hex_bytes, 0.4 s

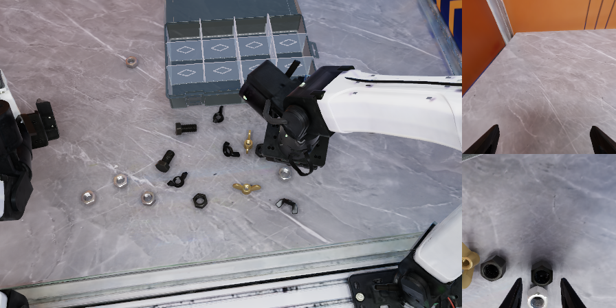R 112 673 375, 5 96 27, 98 0 -21, 40. L -389 628 437, -37 37 85, 93 13 35, 95. Camera 706, 0 87 49, 100 0 0

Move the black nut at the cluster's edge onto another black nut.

7E380587280080080094A800800800800800800000
